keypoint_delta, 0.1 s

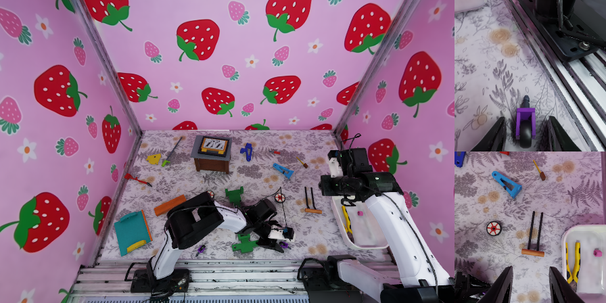R 353 664 386, -1 87 50, 100 0 1, 41. L 208 871 243, 72 61 -32, -40 -1 -92, 45. Camera 885, -1 77 64, 100 1 0

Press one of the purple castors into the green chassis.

R500500500496500499505500500 L500500500520499541484498459
